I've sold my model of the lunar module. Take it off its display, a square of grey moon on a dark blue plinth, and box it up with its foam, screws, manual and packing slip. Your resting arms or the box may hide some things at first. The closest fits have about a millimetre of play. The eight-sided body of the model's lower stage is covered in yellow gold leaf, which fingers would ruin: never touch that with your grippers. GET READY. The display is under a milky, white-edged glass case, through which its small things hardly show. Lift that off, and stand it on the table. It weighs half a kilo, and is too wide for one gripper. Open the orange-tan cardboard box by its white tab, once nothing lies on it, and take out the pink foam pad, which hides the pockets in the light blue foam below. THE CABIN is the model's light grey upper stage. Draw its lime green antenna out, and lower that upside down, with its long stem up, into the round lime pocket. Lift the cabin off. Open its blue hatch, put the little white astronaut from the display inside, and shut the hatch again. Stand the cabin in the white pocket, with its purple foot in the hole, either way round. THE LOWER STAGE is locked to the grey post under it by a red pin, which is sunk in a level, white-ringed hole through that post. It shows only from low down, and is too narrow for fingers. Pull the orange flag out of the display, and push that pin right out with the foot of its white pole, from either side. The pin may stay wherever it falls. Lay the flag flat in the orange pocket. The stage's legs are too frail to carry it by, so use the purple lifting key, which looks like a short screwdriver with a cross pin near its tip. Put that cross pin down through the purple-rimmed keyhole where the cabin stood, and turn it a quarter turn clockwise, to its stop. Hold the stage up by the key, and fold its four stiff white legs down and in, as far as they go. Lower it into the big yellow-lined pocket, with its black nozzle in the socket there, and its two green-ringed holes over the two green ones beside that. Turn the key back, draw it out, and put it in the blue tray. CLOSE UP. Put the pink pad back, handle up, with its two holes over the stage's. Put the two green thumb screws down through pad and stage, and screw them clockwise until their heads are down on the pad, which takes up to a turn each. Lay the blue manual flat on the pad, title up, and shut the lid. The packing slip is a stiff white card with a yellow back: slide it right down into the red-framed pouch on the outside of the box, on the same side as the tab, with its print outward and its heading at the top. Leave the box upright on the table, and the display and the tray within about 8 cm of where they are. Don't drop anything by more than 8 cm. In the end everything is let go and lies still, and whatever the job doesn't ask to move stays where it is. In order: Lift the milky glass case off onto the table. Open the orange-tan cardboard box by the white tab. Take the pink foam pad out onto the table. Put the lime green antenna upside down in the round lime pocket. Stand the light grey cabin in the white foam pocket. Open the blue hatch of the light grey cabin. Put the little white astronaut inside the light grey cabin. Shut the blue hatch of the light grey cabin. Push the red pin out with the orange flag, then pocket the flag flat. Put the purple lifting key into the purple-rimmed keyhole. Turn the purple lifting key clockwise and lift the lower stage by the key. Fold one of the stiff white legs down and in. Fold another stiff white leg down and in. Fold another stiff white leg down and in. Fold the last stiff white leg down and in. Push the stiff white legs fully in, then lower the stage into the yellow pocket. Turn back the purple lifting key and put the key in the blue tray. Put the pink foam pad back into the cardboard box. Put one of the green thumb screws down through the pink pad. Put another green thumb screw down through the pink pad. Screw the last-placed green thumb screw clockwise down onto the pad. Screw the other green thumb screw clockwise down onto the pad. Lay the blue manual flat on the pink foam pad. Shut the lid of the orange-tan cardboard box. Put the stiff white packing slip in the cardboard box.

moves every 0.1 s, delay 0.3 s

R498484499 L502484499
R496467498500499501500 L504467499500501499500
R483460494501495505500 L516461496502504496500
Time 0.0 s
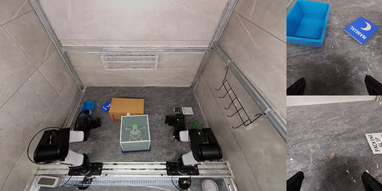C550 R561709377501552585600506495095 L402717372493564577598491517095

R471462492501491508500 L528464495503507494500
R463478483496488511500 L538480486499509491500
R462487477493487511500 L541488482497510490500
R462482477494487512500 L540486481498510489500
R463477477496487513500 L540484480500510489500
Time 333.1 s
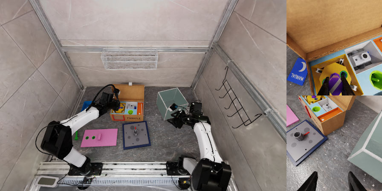C550 R546676353439565546561502579049 L455684392521570569595503468018

L493500499500462498490
L493501498501462498490
L493501497501462499490
L493501496501462499490
L493501495502461499490
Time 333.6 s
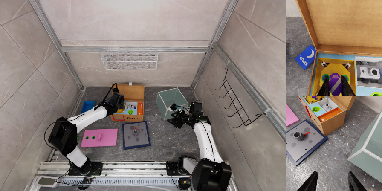C550 R546676353439565546561502579049 L453684393490570571599503512018

L493501494502461499490
L493501493503462500490
L493501492504471500490
L494501492504480500490
L495501493504488500490
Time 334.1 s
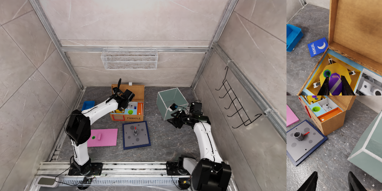C550 R546676353439565546561502579049 L452684394461571559585504552018

L497500495503493502490
L498500496502496503490
L498500497501498503490
L499498497500501503490
L498496498500503503490
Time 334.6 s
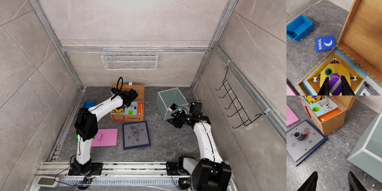C550 R546676353439565546561502579049 L451685393451571551573500569018

L498495498500505503490
L498493498500506503490
L498490498500504502490
L498487498499501501490
L497487498
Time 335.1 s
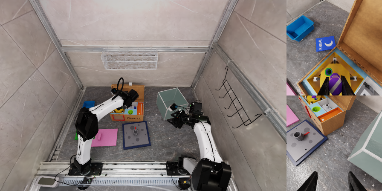C550 R546676353439565546561502579049 L451685393450569552573501569018

L498488498
L497494498
L497496498
L498496498
L498496499
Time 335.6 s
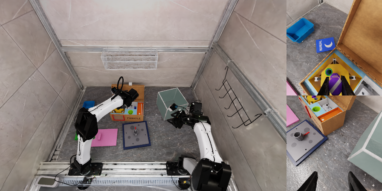C550 R546676353439565546561502579049 L451682393450569553573501568018

L498496499
L498496499
L498496499
L498496499
L499496499
L499496499
L499496499
L499496499
L499496499
L500497499
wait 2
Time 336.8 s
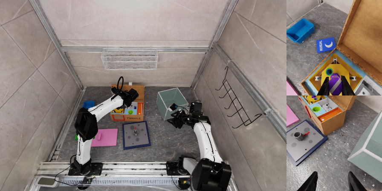C550 R546676353439565546561502579049 L451682393450569553574501568018

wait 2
L500494500
L500488500
L500483499
L499483499
L488486500502496498490
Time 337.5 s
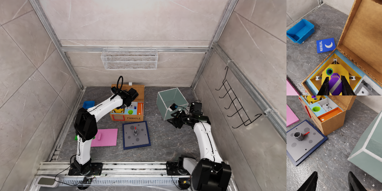C550 R546676353439565546561502579049 L451680393451569553574501568018

L478488501504493495490
L462489502508487490490
L448490505511482485490
L440500507513477480490
L440510509515475476490
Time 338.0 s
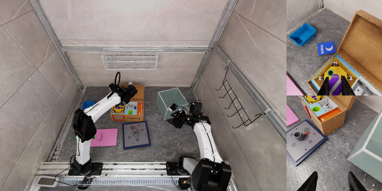C550 R546676353439565546561502579049 L448672392451569554572498569018

L444526510515474473490
L448535512516475471490
L454538515518475469490
L457536516521476468490
L459531518524477468490
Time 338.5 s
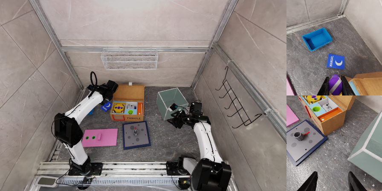C550 R546676353439565546561502579049 L419671392448571547544475586018

L459528519526477468490
L459527520527478470490
L459528521527480472490
L465529519524483476490
L471526518521486479490
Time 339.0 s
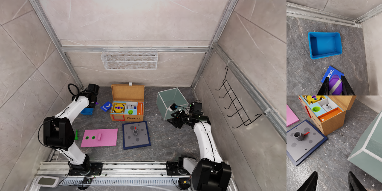C550 R546676353439565546561502579049 L395684391456578545500450586018

L479522518518490483490
L484522515515492486490
L488526512512495488490
L491530510509496490490
L496534509506498492490
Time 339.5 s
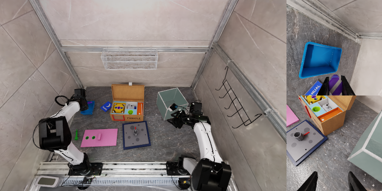C550 R546676353439565546561502579049 L378693392462576552469436570018

L500534510505499494490
L502534509504500495490
L502534509504500496490
L502534508504500496490
L501535507504500496490
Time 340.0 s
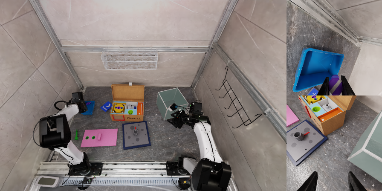C550 R546676353439565546561502579049 L375700393464575555461434565018

L501528506503500496490
L501520506503500497490
L501513506504500497490
L501512505503500497490
L502513503502500497490
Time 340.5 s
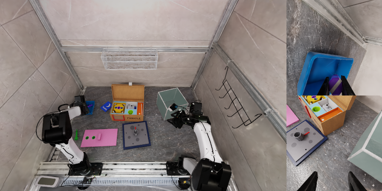C550 R546676353439565546561502579049 L375709394465576555461434564018

L502514502502500497490
L502513501501500497490
L501509501
L500502502
L500499502
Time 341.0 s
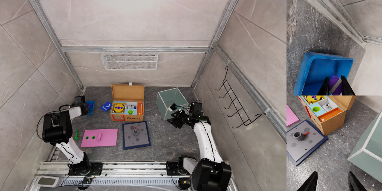C550 R546676353439565546561502579049 L375710395465575557460434563018

hold
hold
hold
hold
L500501499499500500514
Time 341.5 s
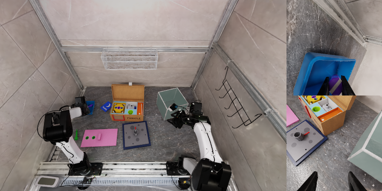C550 R546676353439565546561502579049 L375712395467574558459433562018

L500501499499500500515
L500501499499500500513
hold
hold
hold
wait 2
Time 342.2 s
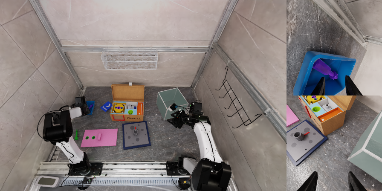C550 R546676353439565546561502579049 L375712395467574558459433562032

hold
hold
hold
hold
L501490497
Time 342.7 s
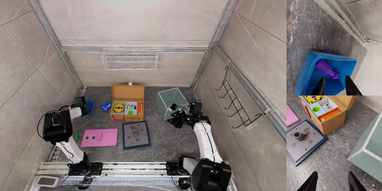C550 R546676353439565546561502579049 L375712395467575557459434563032

L504481494
L505472492
L506462492
L508461491502502502500
L510466490501504503500
L515477486496510506500
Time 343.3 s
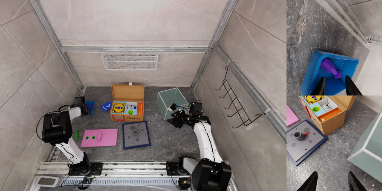C550 R546676353439565546561502579049 L376710392467577555458436565032

L521486482491517509500
L527495474486525512513
L530502466482531514513
L532506462481535515507
L534505462481538515500
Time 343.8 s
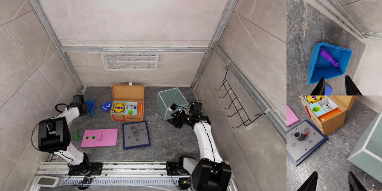C550 R546676353439565546561502579049 L380702388469577555467437570035

L535505462482541515500
L535505462482542515500
L534507462483542514500
L533507462483543514500
L532508461484543513500
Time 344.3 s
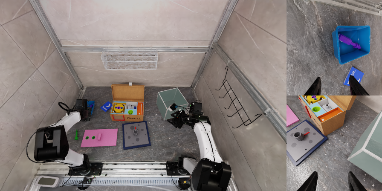C550 R546676353439565546561502579049 L392704375477585548509453588045

L532507460484544512500
L531508460485544511500
L530508459486544510500
L529508459487544510500
L529508459488544509500
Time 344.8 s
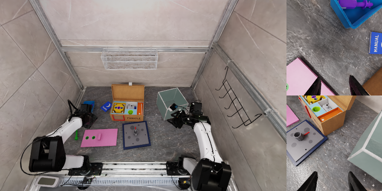C550 R546676353439565546561502579049 L404707362486591539557475578045

L526507463489542508500
L522507465490539506500
L518506470492533505500
L515505473494529504500
L514504477495525503500
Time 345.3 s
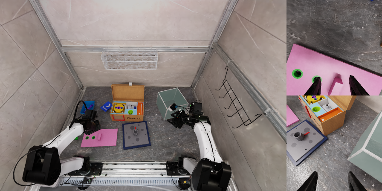C550 R546676353439565546561502579049 L415710349494595530591493542045

L512504479495522502500
L509503485497516501500
L506502489498510500500
L504500493499506500500
L504500495500505500500
